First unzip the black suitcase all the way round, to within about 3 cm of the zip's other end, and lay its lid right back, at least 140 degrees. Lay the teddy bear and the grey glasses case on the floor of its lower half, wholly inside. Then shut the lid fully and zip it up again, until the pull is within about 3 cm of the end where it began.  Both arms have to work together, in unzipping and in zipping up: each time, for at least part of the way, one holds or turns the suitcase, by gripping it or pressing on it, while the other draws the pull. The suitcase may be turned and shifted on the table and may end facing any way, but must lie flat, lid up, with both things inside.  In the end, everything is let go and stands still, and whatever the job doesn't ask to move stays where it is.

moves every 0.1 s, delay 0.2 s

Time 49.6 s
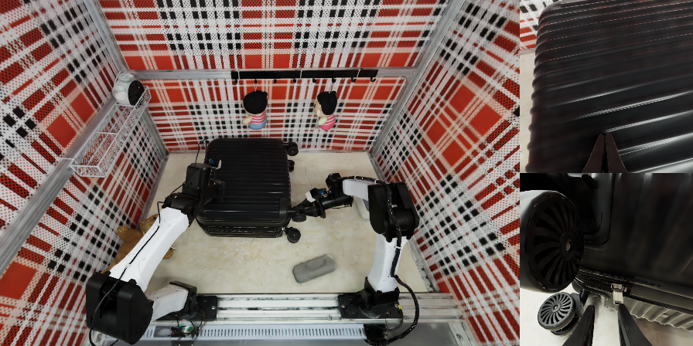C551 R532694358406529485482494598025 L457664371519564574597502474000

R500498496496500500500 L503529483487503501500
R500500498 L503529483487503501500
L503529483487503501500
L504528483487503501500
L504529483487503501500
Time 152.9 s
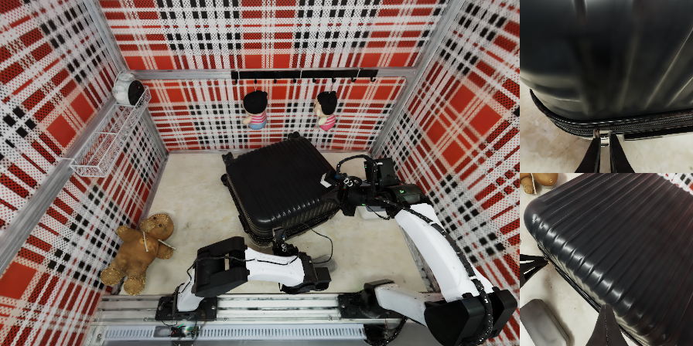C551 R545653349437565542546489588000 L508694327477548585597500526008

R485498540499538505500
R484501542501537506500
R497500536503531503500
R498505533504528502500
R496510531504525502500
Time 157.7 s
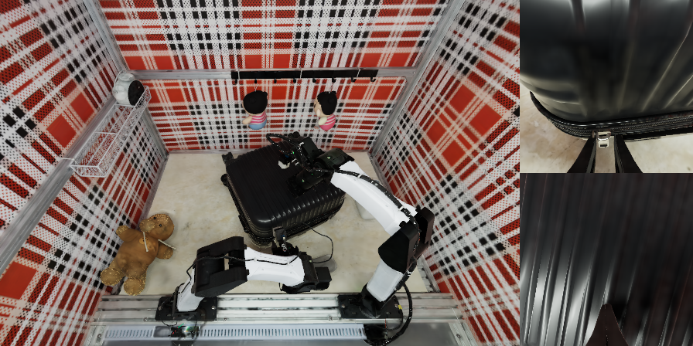C551 R523664363468591527579510560000 L508694328477548585597500526016

R533534487491503479500
R533534487491503479500 L499500502
R533534487491503479500 L499500503
R533534487491503479500 L499500503
R533534487491503479500 L499499503
R533534487491503479500 L499499502
R533534487491503479500 L499498501
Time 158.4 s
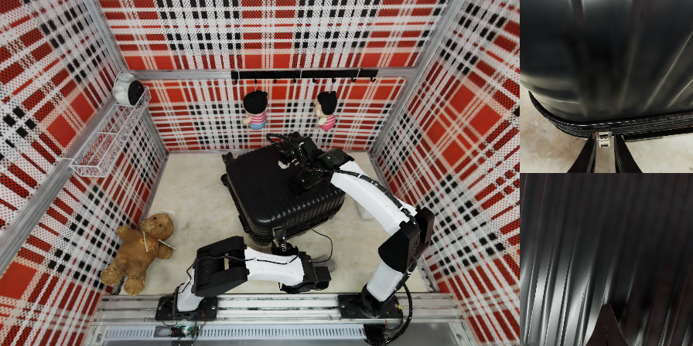C551 R523664363468591527579510560000 L508694328477548585597500526016

R533534487491503479500 L499498501
R533534487491503479500 L500498501
R533534487491503479500 L500498501
R533534487491503479500 L500498501
R533534487491503479500 L500498501
R532534487491503479500 L500498501
R533534487491503479500 L500498500
R533534487491503479500 L501498500
R533534487491503479500 L500498500
R532534487491503479500 L500498500
R533534487491503479500 L500498500
R533534487491503479500
R533534487491503479500
R533534487491503479500 L500498500
R533534487491503479500
R533534487491503479500 L501498500
R533534487491503479500
R533534487491503479500
R532534487491503479500
R533534487491503479500
R533534487491503479500
R533533487491503479500 L501498500500500499484
R533534487491503479500 L501498500500500499484
R533534487491503479500 L500499500500500499492
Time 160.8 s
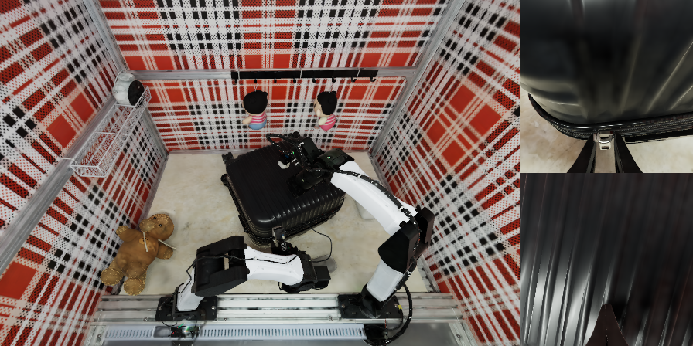C551 R523664363468591527579510560000 L508695328477548585597501526008

R533534487491503479500 L501499500500500499493
R533534487491503479500 L500499500500500500493
R533534487491503479500
R533534487491503479500
R533534487491503479500
R533534487491503479500
R533534487491503479500
R533534487491503479500
R532534487491503479500
R532534487491503479500
R533534487491503479500 L492500497499497501493
R533534487491503479500 L484501496499493502493
R533534487491503479500 L482501497500496502493
R533534487491503479500 L480501499502500502492
R533534487491503479500 L479501501506504502492
R533534487491503479500 L479501503509506503492
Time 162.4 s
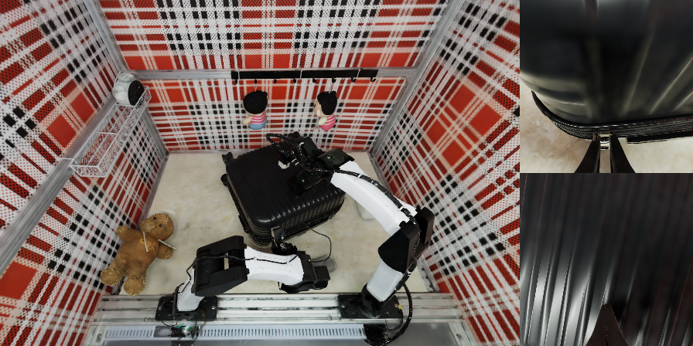C551 R523664363468591527579510560000 L506695328477548585596500527008

R533534487491503479500 L485502505511508503492
R533534487491503479500 L489502507512510503492
R532534487491503479500 L493502507512511503492
R533534487491503479500 L497501507512511502492
R533534487491503479500 L501501507511510502492
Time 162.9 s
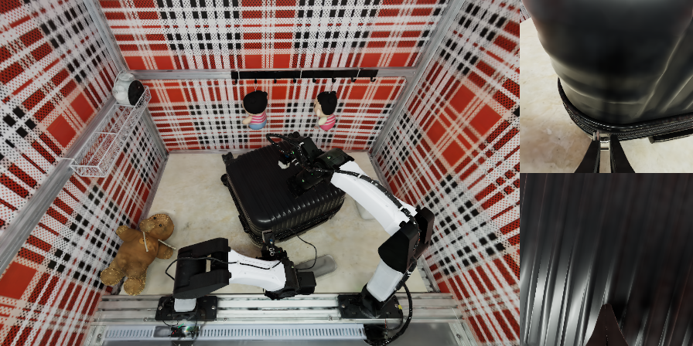C551 R523664363468591527579510560000 L498695326485543589599500516008

R533534487491503479500 L503501506511510502492
R532534487491503479500 L503500506510509501492
R533534487491503479500 L502500505509509501492
R533534487491503479500 L502500504508508500492
R533534487491503479500 L503500504508507500492
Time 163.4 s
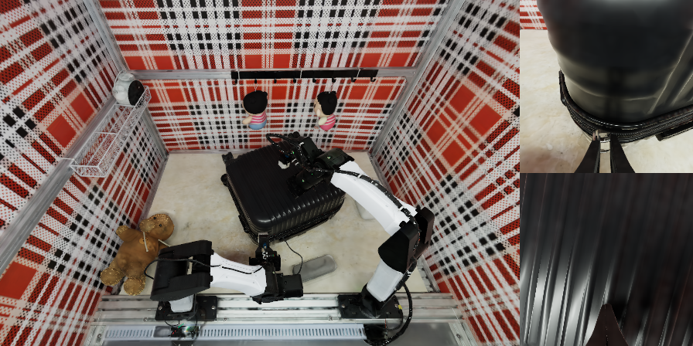C551 R523664363468591527579510560000 L496695327497536593600500503008

R532534487491503479500 L504500505507507500492
R533534487491503479500 L503500505506507500492
R533534487491503479500 L503500505505507500492
R533534487491503479500 L503499505504507500492
R533534487491503479500 L504499504503508500492
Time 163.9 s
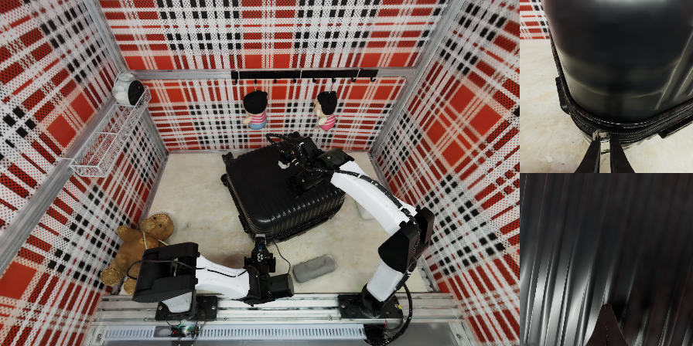C551 R523664363468591527579510560000 L494695327506531595600500494008

R532534487491503479500 L504499504502509500492
R533534487491503479500 L505499504502510500492
R533534487491503479500 L507498504501511500492
R533534487491503479500 L508499505501513500493
R533534487491503479500 L509498504501515500493
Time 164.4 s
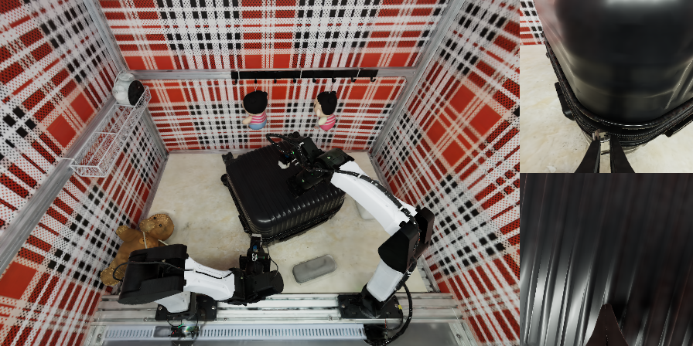C551 R523664363468591527579510560000 L492695328514528595599500486008

R533534487491503479500 L510499503500518500493
R532534487491503479500 L511499501500521501493
R533534487491503479500 L509502500498523503492
R533534487491503479500 L507505499497525504492
R533534487491503479500 L508509498495525506492
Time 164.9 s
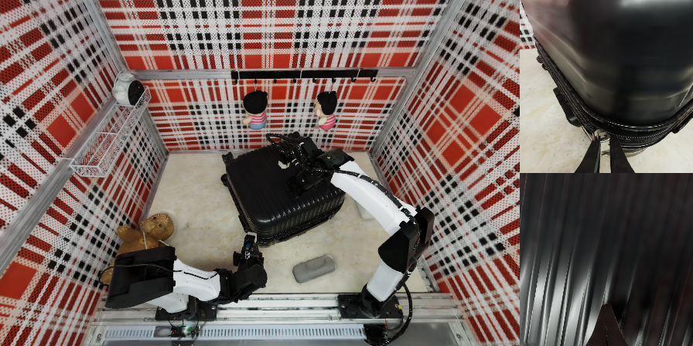C551 R523664363468591527579510560000 L488695331525528593597500474008

R533534487491503479500 L508513498493524507492
R532534487491503479500 L510514497492524507492
R533534487491503479500 L511515496492524508492
R533534487491503479500 L511515497492524507492
R533534487491503479500 L509513495492524507492
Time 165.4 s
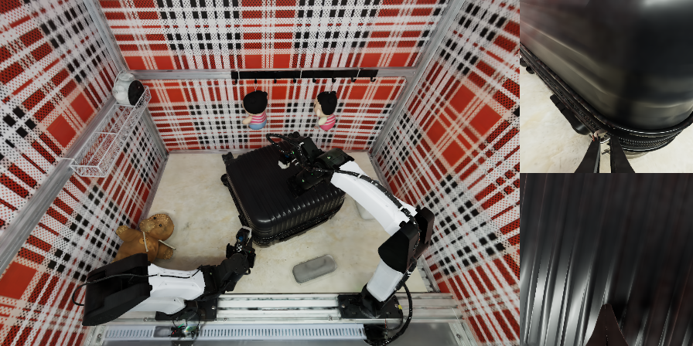C551 R523664363468591527579510560000 L486695333540534585591500458008

R532534487491503480500 L507510493492524507492
R532534486490503480500 L505508491493523506492
R532534486490503480500 L507507492495523504492
R532534487491503480500 L508506495497522503492
R533533487491503479500 L511505497499522502492
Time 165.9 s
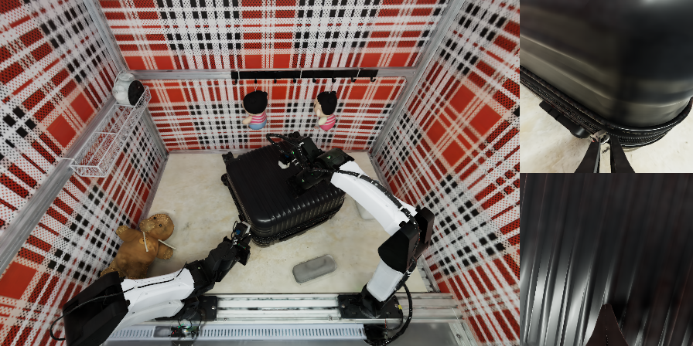C551 R523664363468591526579510560000 L484695335553541574581500442008

R533534487491503479500 L511505498500521501492
R533534487491503479500 L508501498501520500492
R533534487491503479500 L505497498502520498492
R533534487491503479500 L505497497502515498492
R533534487491503479500 L507500497501511499492
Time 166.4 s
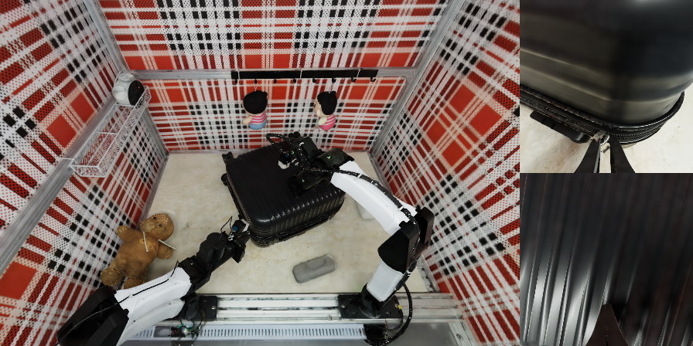C551 R523664363468591526579510560000 L484695336565542563569500428008

R533534487491504479500 L509502497501508500492
R533534487491503479500 L509502499501507500492
R533534487491503479500 L500500500500500500492
R533534487491503479500 L500500500500500500492
R533534487491503479500 L500503499
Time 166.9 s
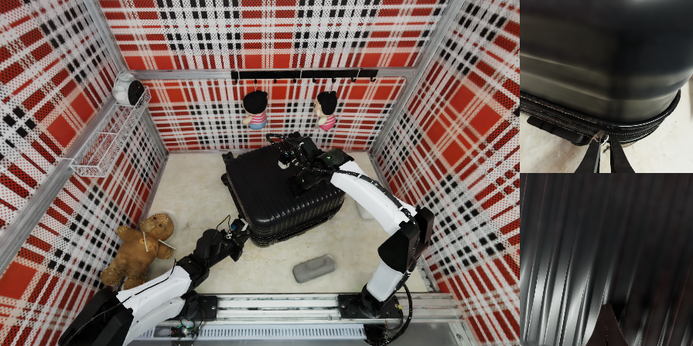C551 R523664363468591526579510560000 L484695336568541561567500426008

R533534487491503479500 L501504500
R533534487491504479500 L502503501
R533534487491504479500 L503503501
R533534487491503479500 L503503501
R533534487491503479500 L503503502
R533534487491503479500 L502503502
R533534488491503479500 L502503502
R533534487491503479500 L502501502
R533534487491503479500 L502500502
R533534487491503479500 L502500502
R533534487491503479500 L502500502
R533534487491503479500 L502500502
R533534487491503479500 L505495501502506498492
R533534488491503479500 L507489498505512497492
R533534487491503479500 L503487503507513496492
R533534487491503479500 L501486510509513495492
R533534487491503479500 L498488518510508495492
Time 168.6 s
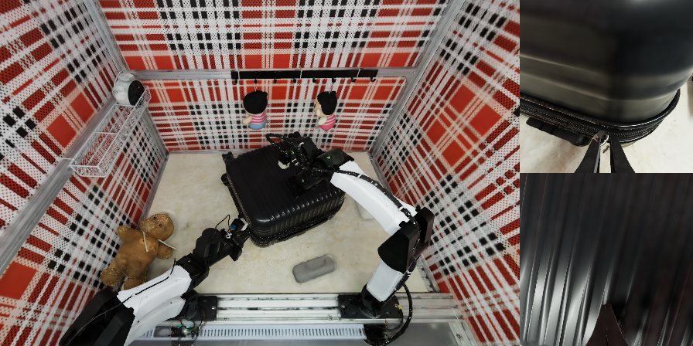C551 R523664363468591526579510560000 L483695337570542559564500423008

R533534487491503479500 L496487525511504494492
R533534488491503479500 L495487524511503493492
R533534487491503479500 L494485522512502492492
R533534487491503479500 L493483520512502493492
R533534487491503479500 L492487517510502494492
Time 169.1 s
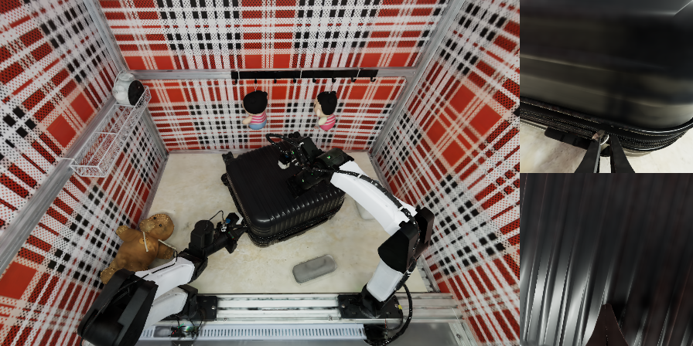C551 R523664363468591526579510560000 L480695345574535558562500421008

R533534487491503479500 L491486517510501494492
R533534487491503479500 L491487519511500493492
R533534487491503479500 L492490520509500493492
R533534488491503479500 L493493521508499494492
R533534488491503479500 L489497525505499496492
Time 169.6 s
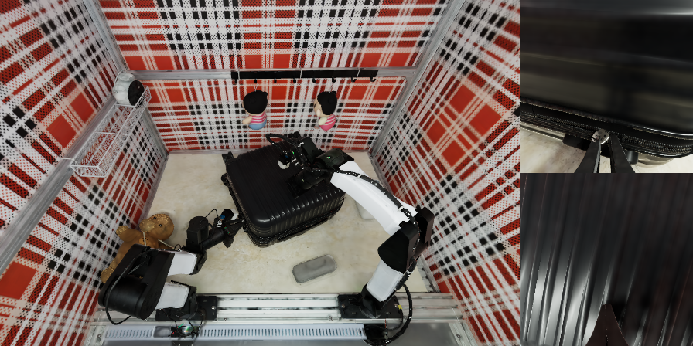C551 R523664363468591526579510560000 L477695350577527557560500420008

R533534487491503479500 L485501530502500498492
R533534487491503479500 L480501536
R533534488491503479500 L477502539499499500492
R533534487491503479500 L475502541
R533534488491503479500 L473502544499496500492
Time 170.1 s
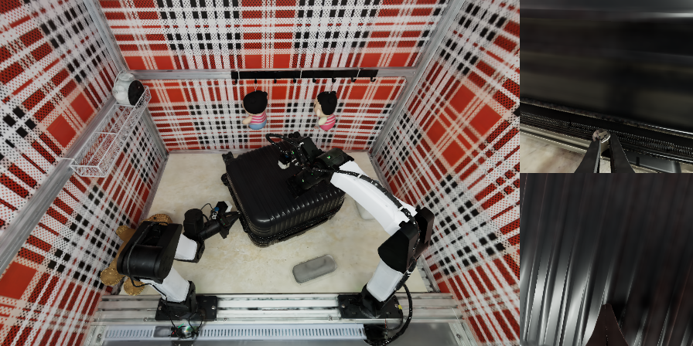C551 R523664363468591526579510560000 L473695360580523556557500418008

R533534487491503479500 L472504544498495501492
R533534487491503479500 L471506544497494501492
R533534487491503479500 L473508538495494503492
R533534488491503479500 L475510533494494505492
R533534487491503479500 L478509527493495506492
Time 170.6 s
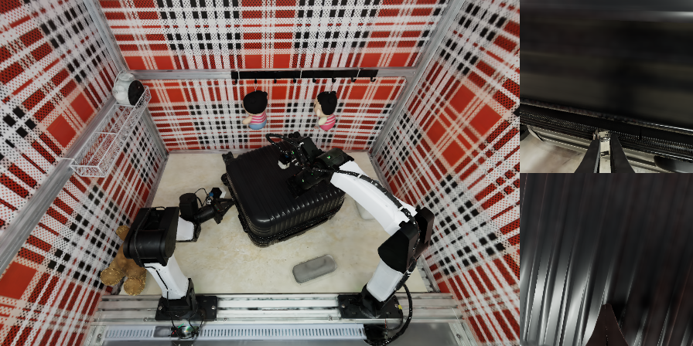C551 R523664363468591526579510560000 L466694375580524555557500418008

R533534487491503479500 L479509524493496506492
R533534488491504479500 L481509522493498506492
R533534487491503479500 L484508520493500505492
R533534487491503479500 L487508518494502504492
R533534487491503479500 L490507516494504504492
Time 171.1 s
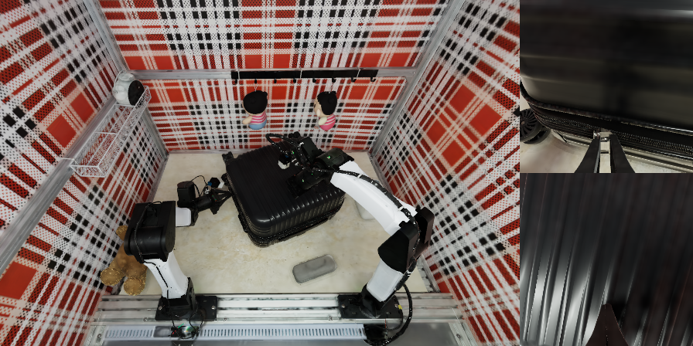C551 R523664363468591526579510560000 L463694383579532552555500417008

R533534488491503479500 L491507514494506503492
R533534487491503479500 L491506512495507503492
R533534487491503479500 L493506509495508502492
R533534487491503479500 L495505506496509501492
R533534488491503479500 L497506504496509500492
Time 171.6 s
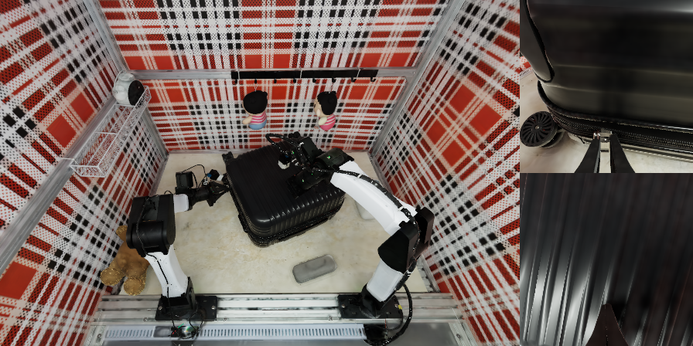C551 R523664363468591526579510560000 L460694390580539545549500413008

R533534487491503479500 L499506503496510500492
R533534488491503479500 L501507502496511499492
R533534487491503479500 L503507501497512498492
R533534487491503479500 L504506499497512497492
R533534487491503479500 L505506498497512497492
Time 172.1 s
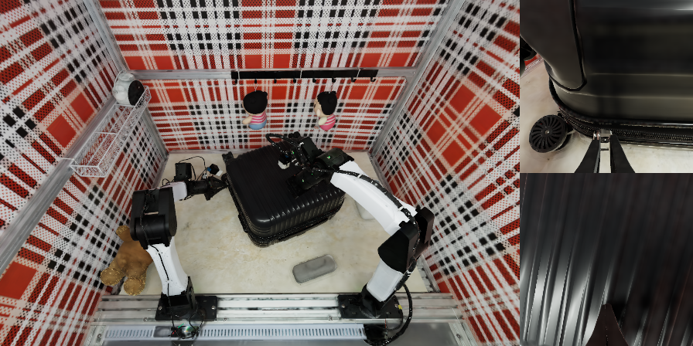C551 R523664363468591526579510560000 L458694394582543537541500409008

R533534487491503479500 L505506498498511496492
R533534488491503479500 L505505498499509496492
R533533488491503479500 L505505498499507495492
R533534487491503479500 L505505499500506495492
R533534487491503479500 L505504502500506495492
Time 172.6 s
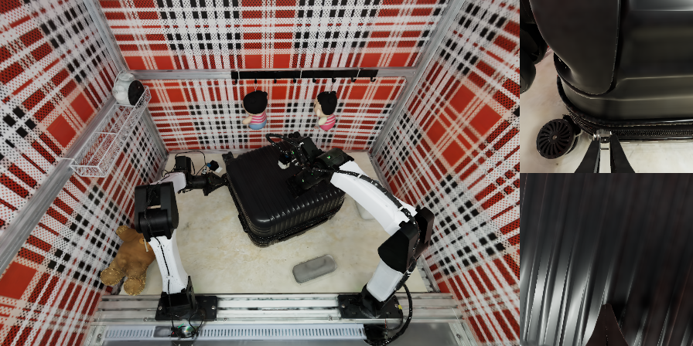C551 R523664363468591526579510560000 L458694397584546530534500406008

R533534487491503480500 L506504500500505494492
R533534487491503480500 L506505499500505494492
R533534487491503479500 L506505498500504494492
R533534487491503479500 L506505498500504494492
R533534487491503480500 L500500500500500500492
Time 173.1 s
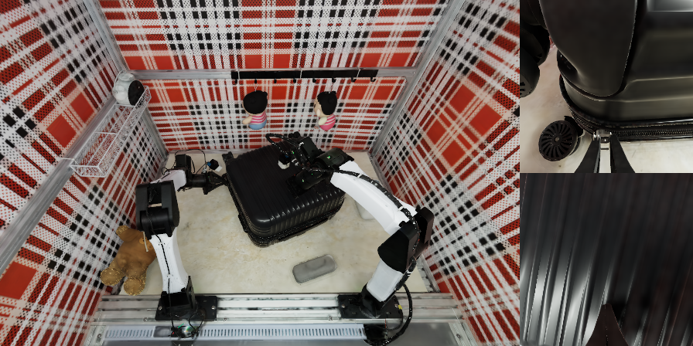C551 R523664363468591526579510560000 L457694398584546529532500405008

R533534487491503480500
R533534487491503479500
R533534488491503479500
R533534487491503480500
R533533487491503480500
R533534487491503479500
R533534487491503480500
R533534487491503480500
R533534487491503479500
R533534488491504480500
R533534487491503479500
R529528490495501482500 L501500496500502500492
R525523492498498485500 L502501492499504499492
R521517494501495488500 L503501489499506499492
R517512496505493491500 L504501486499507499492
R513502498509491495500 L504501487499506498492
R509493499512489499500 L504500489499505497492
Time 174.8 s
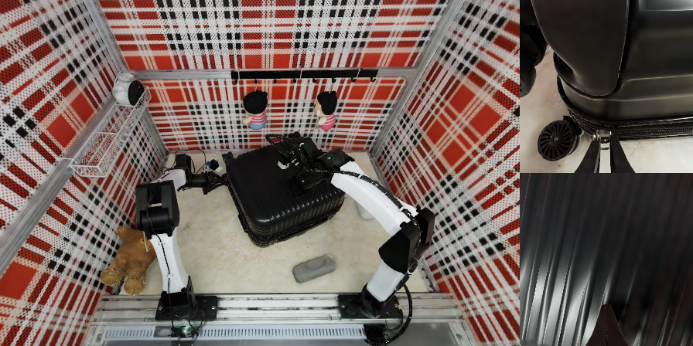C551 R523664363467590527577508563000 L457694397584547527530500405008

R506484501515491502500 L504500491499504497492
R505476505518493504500 L504500492499504497493
R499470505522501503500 L503500493499504497493
R493468504523509501500 L503500494499503497493
R484474499522515498500 L503500495499503497493
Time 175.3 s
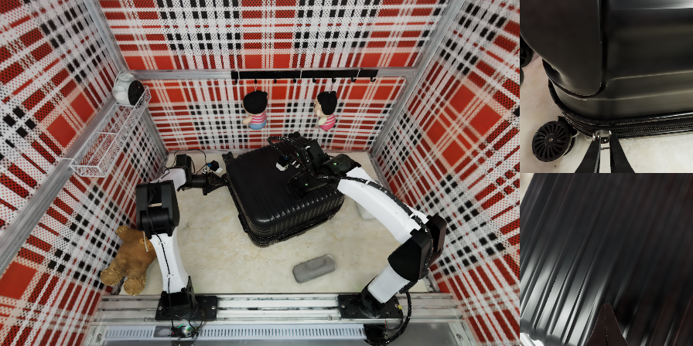C551 R520659361455583533568507573000 L458694396585547525528500404008

R480480497520520495500 L503500496499502497493
R487486500518523494500 L502500497499501497493
R490489502518525494500 L502500497499501497493
R489491505518526494500 L502500498499501497493
R484493505519526493500 L502500498
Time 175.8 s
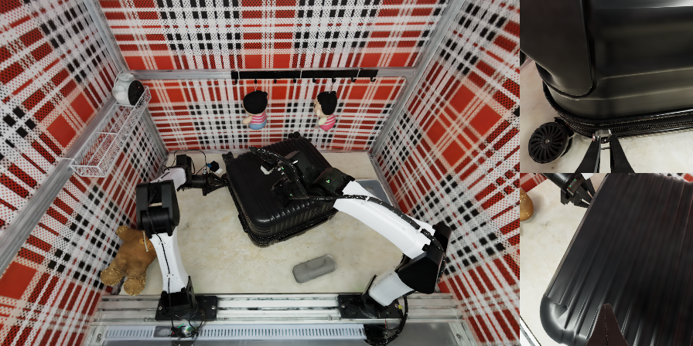C551 R504653352456576548571497570000 L458694395585547523526500403008

R494494511516522494500 L502500499
R496496510517522494500
R495497508517522493500
R487497505519523493500
R492499503516519493500
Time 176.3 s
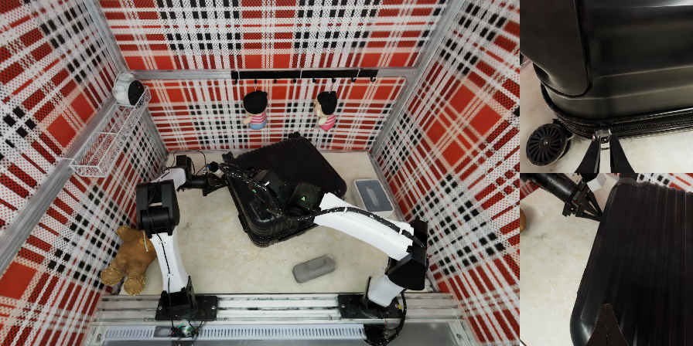C551 R492653348466571561580488558000 L458694395586545522525500403008

R499506504516520491500
R501508505518521490500
R495509503519522490500
R495519500519521488500
R501525502519522487500
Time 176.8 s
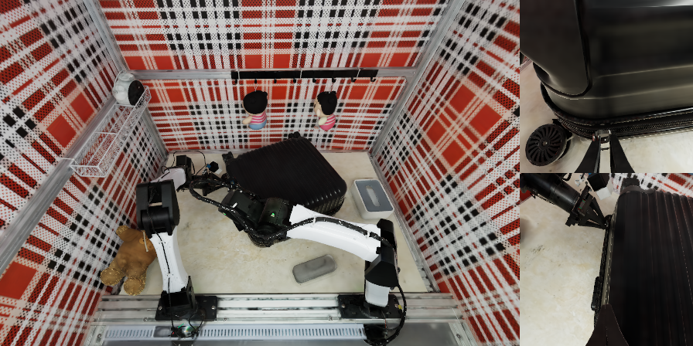C551 R478659342476566571586481548000 L458694395587545522525500403008

R508525507520522487500
R513524511519521487500
R517521512519518488500
R519516513518515489500
R520508513517513490500
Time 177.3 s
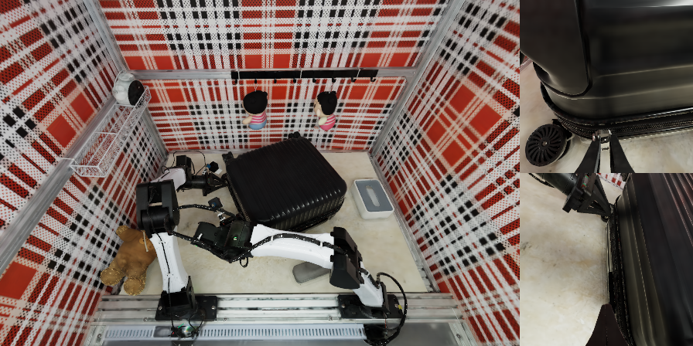C551 R470675338494563577590470532000 L458694395587545522525500403008

R519503514516510490500
R519500514515508490500
R519498514514507490500
R519497514514506491500
R522496515514505490500
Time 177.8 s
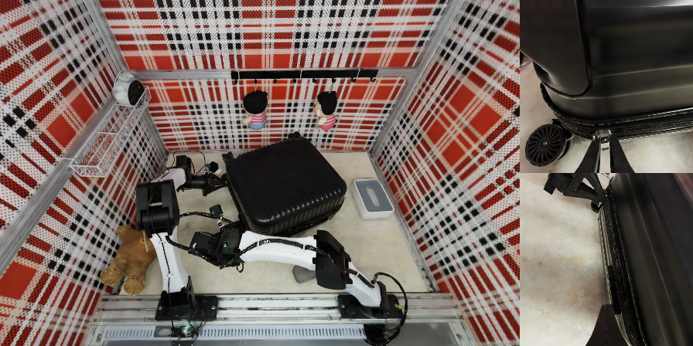C551 R471682339501561579591466525000 L458694395587545522525500403008

R525494515513504489500
R526491516513504489500
R526485517513504491500
R525480517513504492500
R523477516514504493500
